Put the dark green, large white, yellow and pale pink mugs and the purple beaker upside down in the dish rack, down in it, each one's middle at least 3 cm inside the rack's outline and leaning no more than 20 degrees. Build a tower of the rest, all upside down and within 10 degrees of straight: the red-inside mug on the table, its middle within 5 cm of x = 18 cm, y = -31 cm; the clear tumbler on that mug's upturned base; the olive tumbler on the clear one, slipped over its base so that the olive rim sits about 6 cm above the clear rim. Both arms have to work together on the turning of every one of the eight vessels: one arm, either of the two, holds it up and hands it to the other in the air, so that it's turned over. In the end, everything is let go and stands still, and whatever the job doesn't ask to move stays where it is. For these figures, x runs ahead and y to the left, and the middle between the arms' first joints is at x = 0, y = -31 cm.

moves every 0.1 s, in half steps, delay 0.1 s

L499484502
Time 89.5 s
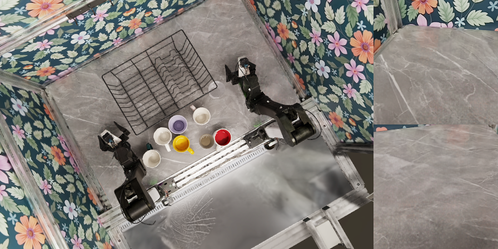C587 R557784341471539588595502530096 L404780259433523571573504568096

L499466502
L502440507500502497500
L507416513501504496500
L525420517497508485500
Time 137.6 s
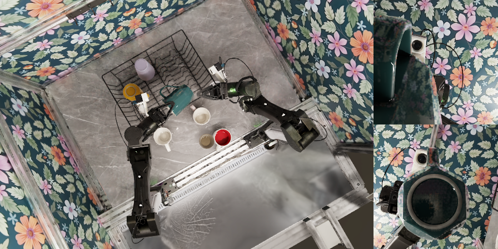C587 R511737293402486484483597516094 L485723282572503569504400501007

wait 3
R488498498499500502500
R477496500498502503500
R462494500496502505500
R448492497493502505500
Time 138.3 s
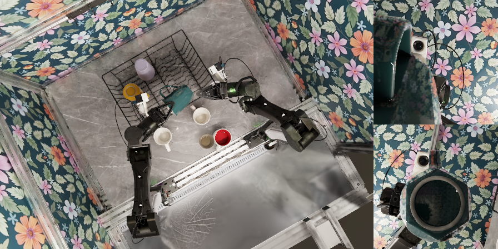C587 R510736293402486485483597516094 L485723282572504569504400501007

R437488499496502505500
R433478500498504506500
R432478502499504504500
R431484504
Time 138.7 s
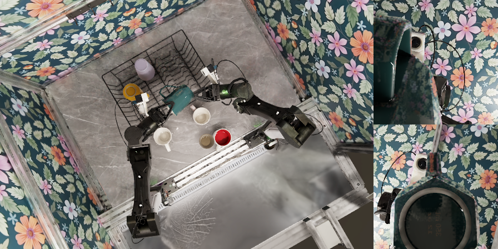C587 R502735291403483485481597514094 L485723282572504569504400501007

R433492503
R438496501
R448500502
R455502502
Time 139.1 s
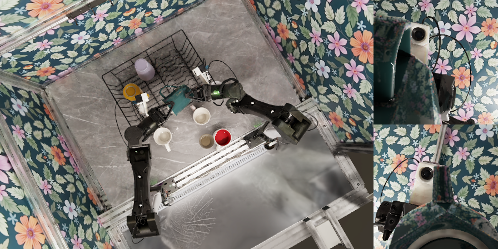C587 R494733291403482486480597515094 L485723282572504569504400501007

R468504502
R476504501
R482504501
R483504499
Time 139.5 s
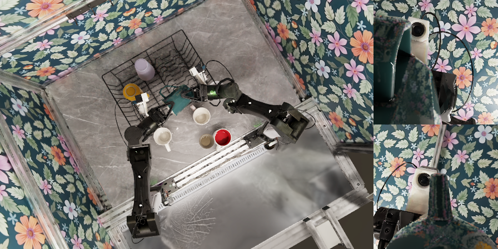C587 R491733291402482487481597515094 L485723282572504569504400501007

R483502499500498497460
R484502498500498497460
R488498496500496500460
R490500497500498500460 L501504498
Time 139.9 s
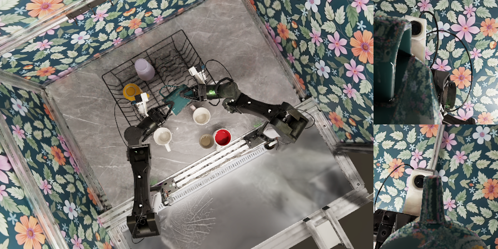C587 R490733292402483488481597515079 L485723282572503570504400501007

R491502495500498500460 L503504500
R495502493 L504504498
R498502493 L507506498
R498502493 L507506498498502499536
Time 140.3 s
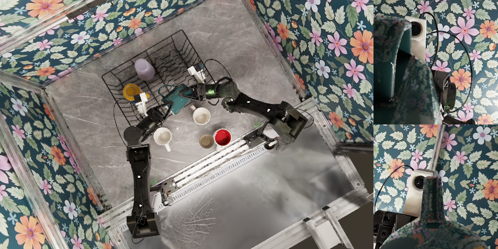C587 R489733292402483487481597515079 L484723283571503571504400500007

R498502493 L507506498498502499536
R499500494 L504508498498502499525
R508484506503502505490 L494514501494500498500
R509484507505502507490 L496514502494500498500
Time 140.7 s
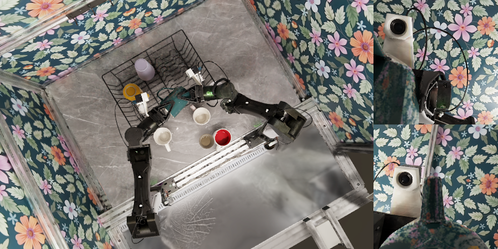C587 R488735290402486486484598512079 L486721282572502570504400498041

R508484506505502507490 L496514502494500498500
R508484506505502507490 L497514500494500498500
R508484503503500505490 L496514502494500498500
R513486510503502505490 L497514500494500498500
R518486519505502504490 L497514500
R511488534509506502490 L499514502
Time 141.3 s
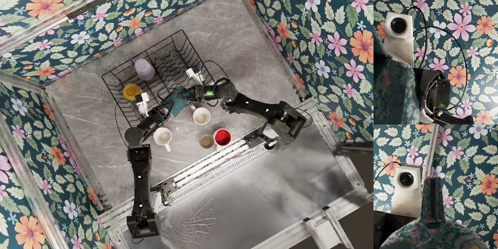C587 R488735291402485486483598513079 L486721282572501569504400498041

R502490542511508499490 L499514502
R474492551522512492490 L485510490
R449498561527518486490 L472506478
R453508549520516485490 L476502478
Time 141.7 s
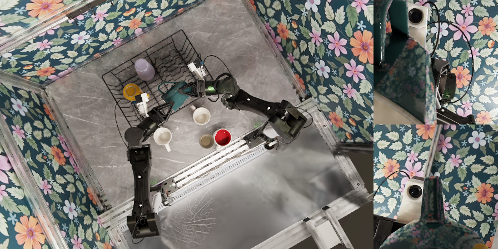C587 R488732297402486488483596522079 L484723282571502570503400500041

R444526550522520479490 L475494467499502502500
R435540556524524473490 L475492454496506502500
R442540554520524475490 L485492455497508500500
R440550559522526469490 L499496463492510501500
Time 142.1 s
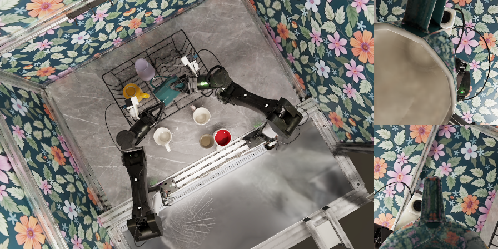C587 R480730302401492491489592537079 L476724280567504574503400503041

R441550548527522466490 L494512485482502501500
R433536539536516465490 L493536515468492502500
R434530529543512465490 L494542536461484507500
R443534521544510461490 L502552545456482514500
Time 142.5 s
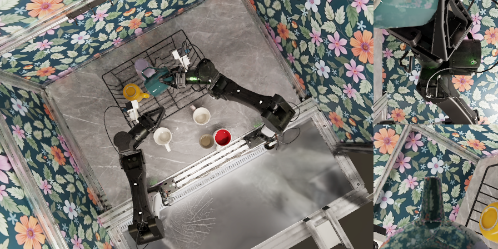C587 R471735311400507501507586551079 L476725277569510572502401511041

R449542519544506458490 L507572546449480519500
R458548515542504457490 L507588533444482525500
R462548513542502457490 L505592522444482529500
R469548506542498457490 L505590507445486533500
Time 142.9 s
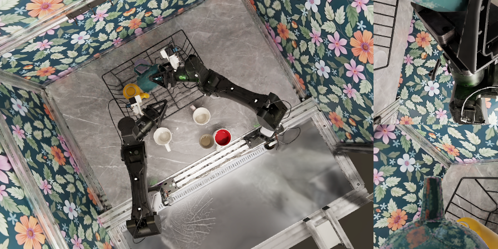C587 R463738315403523508522570568079 L478732284563529572507406532041

R472546500542494457490 L505590494446488536500
R477542497541492456490 L502588481446492539500
R482540493541490456490 L500584474448496540500
R487538490541486456490 L499578463448500543500
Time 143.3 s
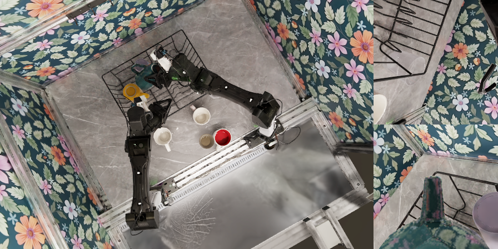C587 R459743317409539514533548582079 L481743285554554564518418554041

R494540488539484454490 L498574455449502544500
R498540486536482455490 L495568445451506545500
R502542484536482455490 L490564438451508545500
R507540482533480455490 L487556433451510548500
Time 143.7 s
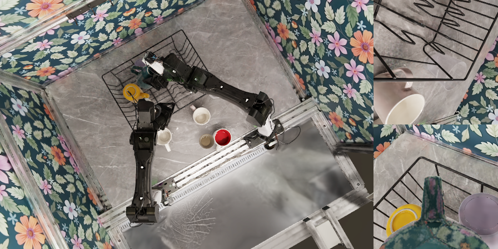C587 R457746317417553517533523591079 L483751281544575550533435568041

R509540479531480458490 L483550428451514548500
R511534480524482463490 L483544422453516549500
R512530482519484469490 L478538419453518549500
R508524483510490477490 L474530418453520547500
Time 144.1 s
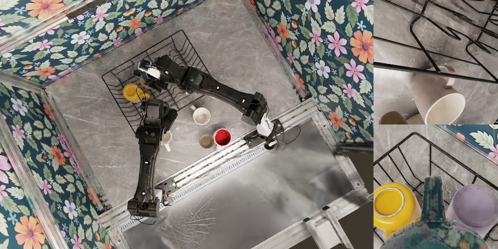C587 R457749316425564519527503596079 L483756274531589533548456576041

R504518485504494485490 L471522421457520545500
R501514486500496490490 L471516431462518538500
R498510486499496494490 L473512435465516534500
R497508485 L475508442469516529500
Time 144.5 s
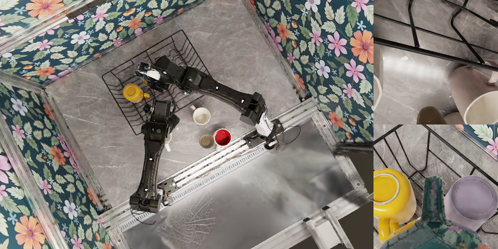C587 R459751316429568520524496597079 L482759267517597517560476577041

R496506486 L476506447473514527500
R496506486 L479504450474514526500
R497504490 L481502459478512521500
R498502496 L482500462478512521500
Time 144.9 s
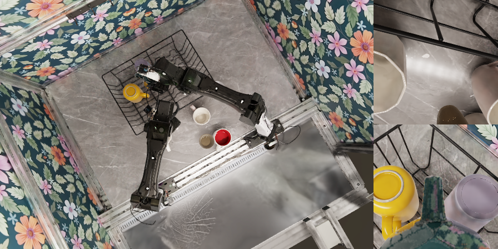C587 R458751314430569519523496597079 L481759263510599509565487575041

L480500461478512521500
L481500459478512521500
L483500463481510518500
L484500469483506515500
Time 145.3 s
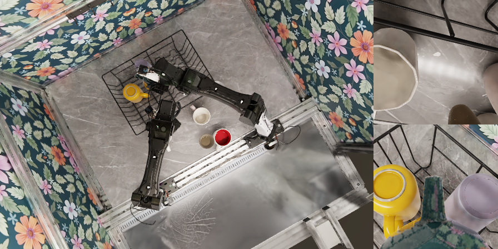C587 R458752314430569519522496597079 L480759261505600505568493573041

L486500473484506513500
L486500476486504512500
L487500477486504512500
L487500477487504510500
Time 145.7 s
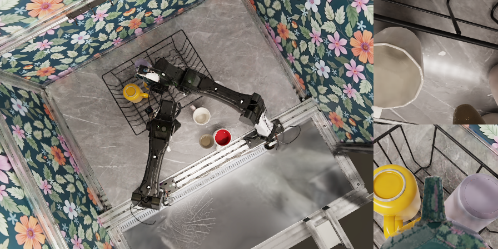C587 R458752314430569519522496597079 L480759260503600503569495572041

L489500478488504508500
L492500481489504507500
L494500488493502505500
L498500493
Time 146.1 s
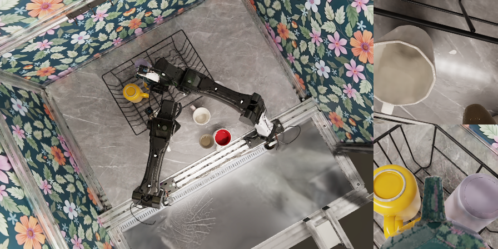C587 R458752314430569519523497597079 L478759258500600499570501571041

hold
hold
hold
hold
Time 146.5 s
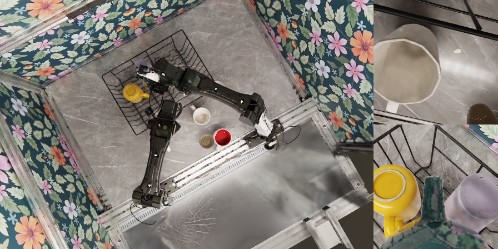C587 R458752314430569518523497597079 L478759257498600497570503571041

R499516502498500499490 L500518503
R498532503497500495490 L501534506501502498500
R495560503495500491490 L501560506
R493586502493500487490 L498572509504504498500
R493600502492500484490 L500578513507504498500
R496606502492502484490 L502576517511504496500
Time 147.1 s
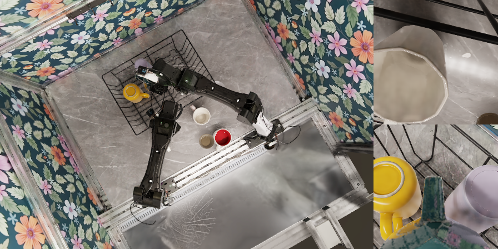C587 R457759314433572517522498597079 L478769255497600493571507570041

R500584500496502486490 L502550520512502497500
R503578500496500486490 L502542520514500496500
R503572500497500488490 L502540520514500496500
R503568500497500488490 L500542513510500497500
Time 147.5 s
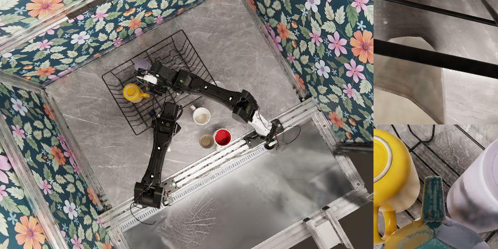C587 R456770314437577514522500597079 L478779256498600494573506569041

R506568499497500488490 L501536511508500496500
R508560496497500488490 L502520514508498496500
R508550496497500490490 L501512511507498498500
R510540497499500492490 L501506508504498498460
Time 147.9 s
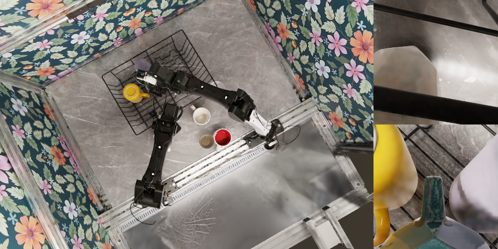C587 R456777314440579513522501597079 L478783257498600496573504568041

R510536497499500492490 L500506503504498498460
R510534497499500492490 L499506502501498498481
R511534496499500492490 L498504499501498498495
R511530496499500492514 L498504499501498498495
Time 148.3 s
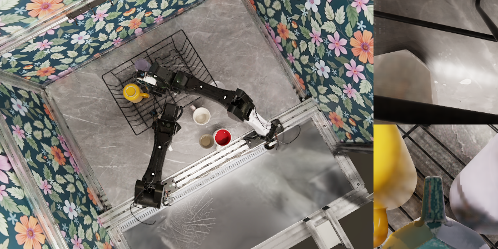C587 R456779315441580513522501597079 L478783257498600497573503568007

R511526496499500492514 L498504499501498498495
R511526496499500494513 L501504498
R515530494497500490500 L500504500
R519532492497500488500 L500504500
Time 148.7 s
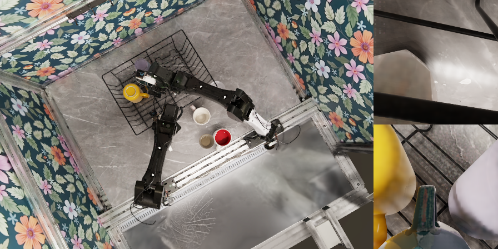C587 R455778315439578514522501597091 L478783257499600498573502568007

R521530493497500488500 L500504500
R519530492497500488500 L500488500
R516526492497500490500 L502470501
R515498494498500493500 L503444500504496495495
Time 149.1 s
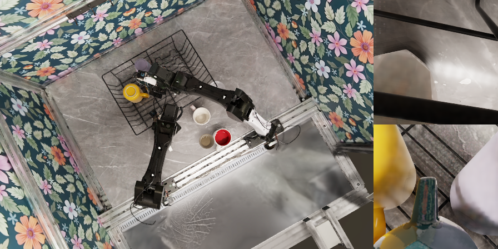C587 R456781314441580512522501597091 L478783257499600498573502568007

R514474496 L505418497509492492495
R518440497 L508398493518486484495
R520408498502502504500 L510386487527482478495
R519380502500504513500 L512384482532478472495
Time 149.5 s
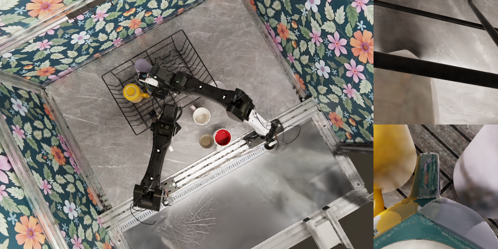C587 R459783313447584510523502597091 L479777257503600501571497570007

R519362505497508520500 L517392478536476467495
R514364508489512530500 L521408473536476465495
R508378512480518535500 L524416473536478462495
R506400515472520539500 L526414477538480459495
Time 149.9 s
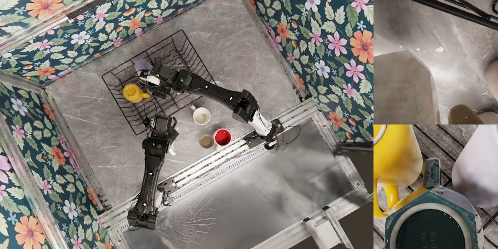C587 R462771312443582510525506597091 L480764252515597518561477576007

R505420517466522539500 L527406486545480457495
R501428511464522543500 L528404487546482455495
R497422510464520545500 L532402489547486453495
R498408509464518548500 L534404512549488452495
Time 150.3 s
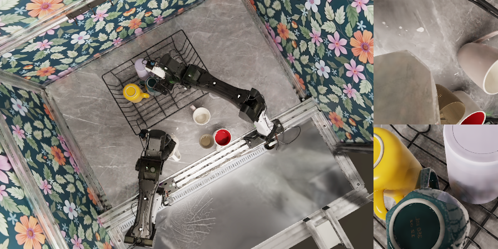C587 R465767315435576505536525590091 L482755246529589535547455576007

R500396510464518551500 L535404536551492452495
R504394508464516551500 L536406570551496452495
R505396507466514549500 L535402594555498454495
R502406504474508543500 L532404592551502461495
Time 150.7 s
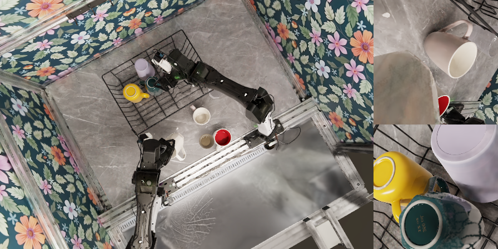C587 R467761316424565499540547579091 L485750247541576550530437571007

R504408501473506540500 L528400599554504464495
R511410499474504538500 L526398602554506464495
R514414498477504535500 L522400594555508467495
R521408499474504538500 L518390596559510468495
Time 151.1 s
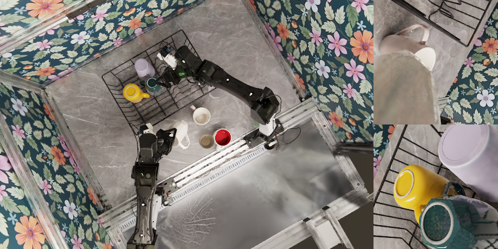C587 R470757317417555495538564567091 L486746259549562561518425563007

R525404497470502540500 L516378595566514466495
R522412495477500535500 L514382578559514471495
R529408492474498538500 L511376576565518473495
R537406486470496540500 L509370572571520472495
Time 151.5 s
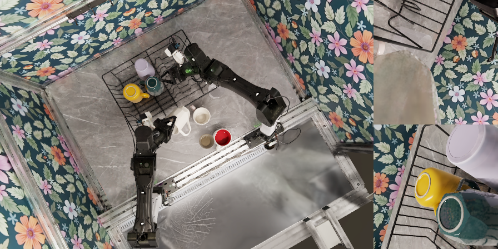C587 R474752317411545490533577554091 L486742271557547568507415552007

R553406478465494541500 L504368565575524473495
R561400477462492541500 L499370556578526476495
R569398468462488541500 L501372534573526482495
R574400459462484538500 L505374519570526489495
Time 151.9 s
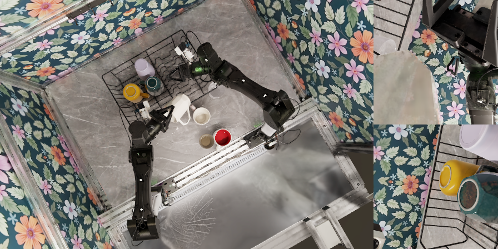C587 R482747315406531484524591535091 L484738282564526572497407536007

R553414466475484531500 L510382503559522496495
R556420462478482528500 L514396496550518499495
R563430456479480527500 L512410492540514501495
R566442456480480522500 L511422493534510502495
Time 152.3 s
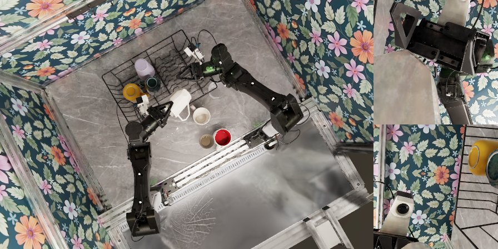C587 R491741310404517475513598517091 L484732284569513571494403523007

R565444457484482520500 L508430493532508502495
R555444460489482517500 L505432497530506504495
R552450460493482515500 L505438497527506504495
R546454465494484513500 L501446498525504504495
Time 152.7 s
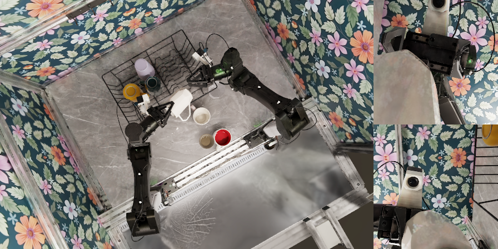C587 R500739305406508468507600504091 L485730283572509569494402519007

R537460473498486512500 L500452500520502503495
R532466477500488510500 L499460502516500502495
R526468480503490510500 L500476500509498502495
R526470480505492509500 L498492499
